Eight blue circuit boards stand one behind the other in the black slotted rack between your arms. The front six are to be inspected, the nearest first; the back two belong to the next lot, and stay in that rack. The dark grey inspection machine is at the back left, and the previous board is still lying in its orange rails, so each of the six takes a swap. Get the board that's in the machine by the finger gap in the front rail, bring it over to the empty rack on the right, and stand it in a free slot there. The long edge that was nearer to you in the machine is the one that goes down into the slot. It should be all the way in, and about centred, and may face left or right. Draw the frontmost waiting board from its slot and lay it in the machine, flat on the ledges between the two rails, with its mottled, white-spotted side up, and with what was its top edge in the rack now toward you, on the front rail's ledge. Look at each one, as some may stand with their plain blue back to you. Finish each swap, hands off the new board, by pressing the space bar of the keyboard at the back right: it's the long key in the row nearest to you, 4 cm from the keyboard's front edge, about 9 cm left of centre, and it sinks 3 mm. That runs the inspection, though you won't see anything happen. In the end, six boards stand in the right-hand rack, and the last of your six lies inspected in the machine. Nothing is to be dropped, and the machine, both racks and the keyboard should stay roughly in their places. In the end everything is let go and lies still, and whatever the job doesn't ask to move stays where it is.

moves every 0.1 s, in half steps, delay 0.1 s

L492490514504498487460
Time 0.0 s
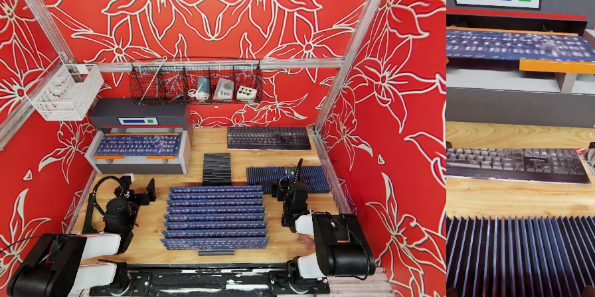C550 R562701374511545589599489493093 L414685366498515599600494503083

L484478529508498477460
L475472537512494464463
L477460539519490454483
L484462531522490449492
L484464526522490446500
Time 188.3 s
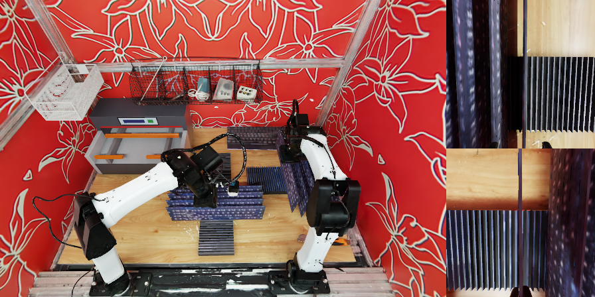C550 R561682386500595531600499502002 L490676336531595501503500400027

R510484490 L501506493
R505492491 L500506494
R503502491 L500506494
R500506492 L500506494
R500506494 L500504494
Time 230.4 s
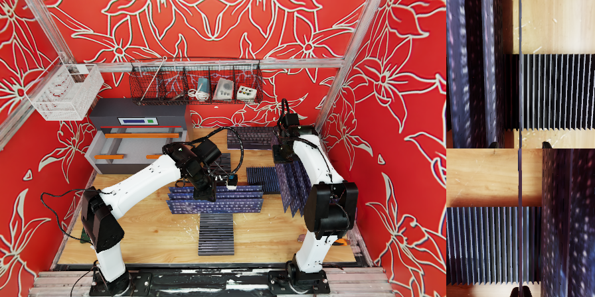C550 R554679384502595531600498501002 L489677342531595499503498400027

hold
hold
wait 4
R500512506 L503512503499500499490
R499522510 L504522504499500496490
R499528510 L504532504499500496494
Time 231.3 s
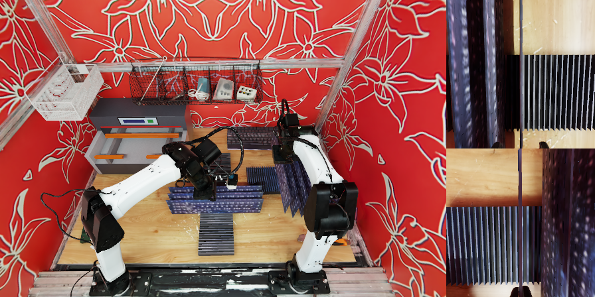C550 R554681384502595531600498501002 L490678343532595500503499400018

R500530508 L503540500
R500526508 L503538497
R500520508 L504530499
R500516508 L504526499
R500514506 L503522497
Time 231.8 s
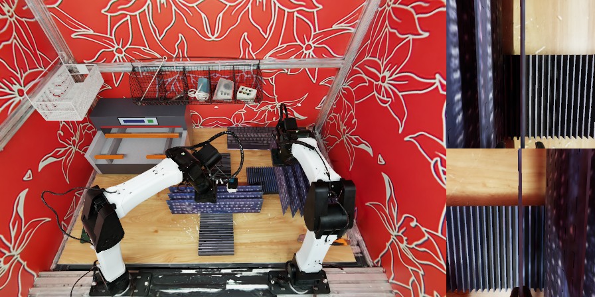C550 R553686384501595531600499501002 L490684343531595499503498400018

R501514504 L500520494497502497500
R501512504 L498520493
R501512504 L498518493
R501512504 L498516493
R500512506 L498510493
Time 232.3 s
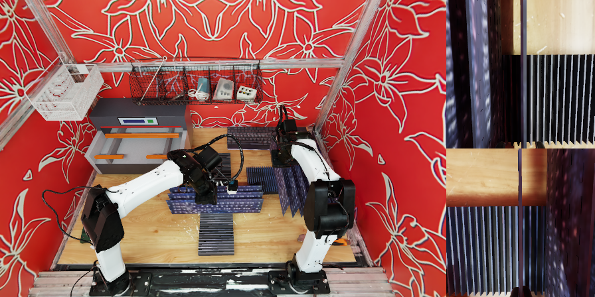C550 R553687384501595531600499501002 L489687343531595499502498400018

R500512506 L500506494
R500512506 L500504494
R500512506 L498504493
R500512506 L498504493
R500512506 L498504493
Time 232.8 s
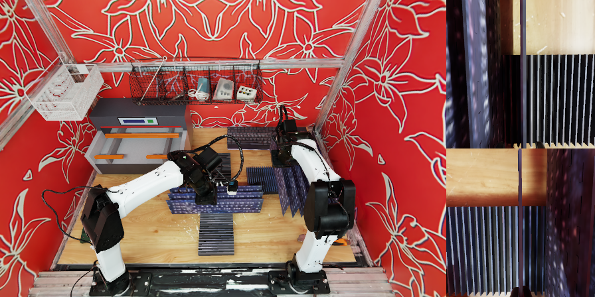C550 R553687384501595531600499501002 L489687342531595499502498400018

R500512506 L500502497
R500512506
R500512506
R500512506
R500512506
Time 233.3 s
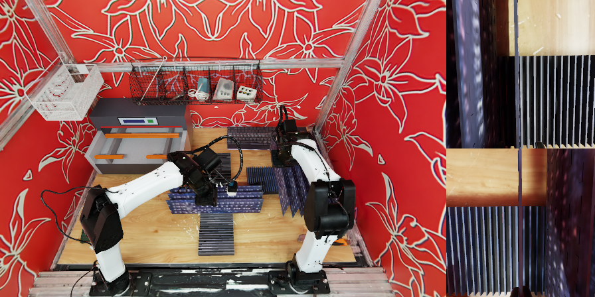C550 R553687384501595531600499501002 L490687342533595498501497400018

R500512506
R500512506
R500512506
R500512506500500500514 L499500499500498503482
R500512506500500500514 L499500499501500501482
R500498494494500500511 L500500497
R501482482489500500500 L498500493
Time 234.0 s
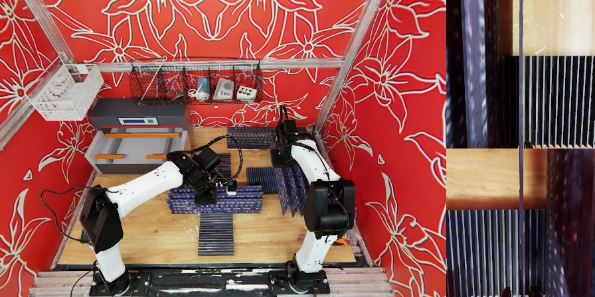C550 R553687385501595532600499501015 L489687342533595498503497400002

R501460479487500499500 L494492489500502503500
R502438483490500499500 L491484486497502506500
R493430507501504499500 L487470482496502507498
R485434524507506498500 L483454481495502509498
R484450529508508497500 L483450481495502509498
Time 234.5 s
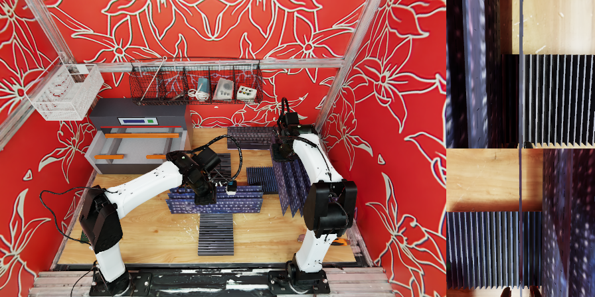C550 R553676389502594535600498500015 L488684342530595498503497400002

R467478537507506498500 L494440483494500503498
R449500542507504498500 L507432490497498494498
R437514554507502498500 L520424497500498489498
R451508545508502500500 L520440497500498489498
R459512552511504500500 L513446493495492482498
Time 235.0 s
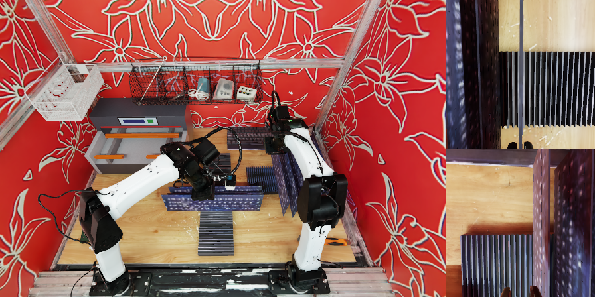C550 R545678396502593538600497502015 L489674341533594498502497400002

R466518556513504501500 L505450489491488478498
R459528569516504501500 L503440486492484470498
R466522553513502501500 L504448490494486475498
R467524554513504501500 L504454490494484472498
R471524559516506501500 L504462493492482470498
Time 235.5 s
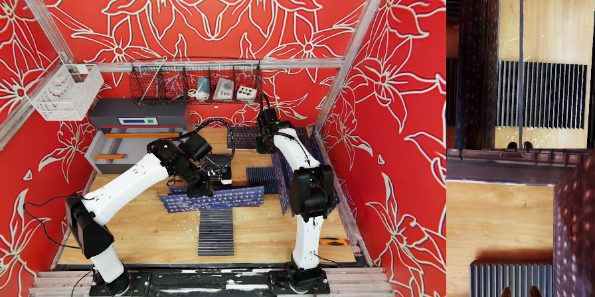C550 R540686405501591542600498502015 L488666339544590498508494401002

R467536566516506501500 L500466492489480468498
R466550567511504500500 L499458496491478466498
R467554566511504500500 L501454499492476462498
R469550564511504500500 L501454499492476462498
R476546568511506500500 L501458501492474462498
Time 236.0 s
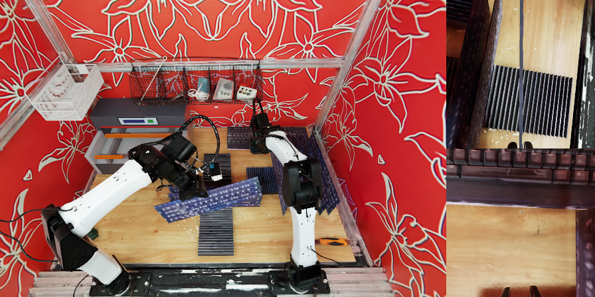C550 R535701416502590544600497501015 L482662336558581500522484404002

R480544575511506500500 L501456504494474461498
R485538574510506498500 L503456508494476463498
R486500572517506500500 L502456513495476465498
R489462572524506501500 L502454516496476463498
R490430579533506501500 L499458516496476463498
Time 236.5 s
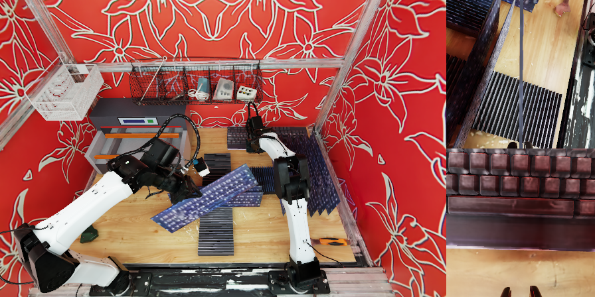C550 R533708427503587549600496500015 L478659336569572506533476409002

R491434564528504502500 L505460515498482470498
R497480544516504501500 L500454520498478468498
R499530524 L495452523498472462498
R499538513 L482452524496464458498
R497524509 L479444527496462455498
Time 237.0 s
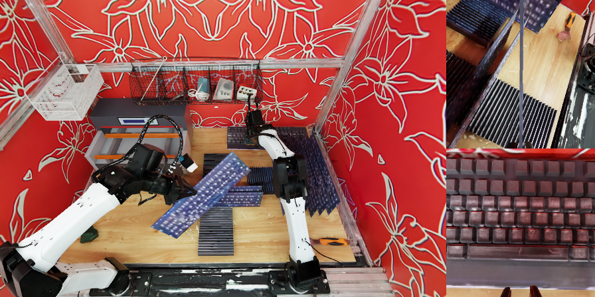C550 R532704435503582558600498499015 L473657336577562516545466417002

R497504506 L481436534499462452498
R497496506 L480438539499462452498
R499498504 L477440539498462453498
R497498503 L474440539498462453498
L473440540499462452498
